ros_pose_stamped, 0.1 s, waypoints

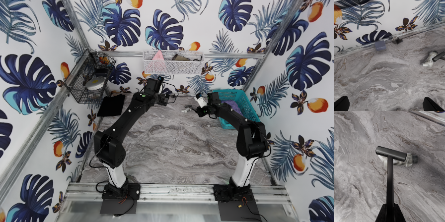R 488 -147 122, 52 42 -75, 55 -83 -9, 9. L 471 112 281, 75 -18 -63, -31 -95 -9, 86. Camera -125 63 881, 63 0 -78, 1 -100 1
right_pose: {position: {x: 0.4877, y: -0.1469, z: 0.1224}, orientation: {x: -0.900, y: -0.253, z: -0.327, w: 0.139}}
right_gripper: {position: 0.0091}
left_pose: {position: {x: 0.4707, y: 0.1118, z: 0.2809}, orientation: {x: 0.889, y: -0.159, z: 0.429, w: 0.026}}
left_gripper: {position: 0.0862}

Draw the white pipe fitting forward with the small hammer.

right_pose: {position: {x: 0.4825, y: -0.1320, z: 0.1474}, orientation: {x: -0.884, y: -0.210, z: -0.400, w: 0.120}}
right_gripper: {position: 0.0000}
left_pose: {position: {x: 0.4911, y: 0.0820, z: 0.2509}, orientation: {x: 0.876, y: -0.207, z: 0.432, w: 0.059}}
left_gripper: {position: 0.0859}
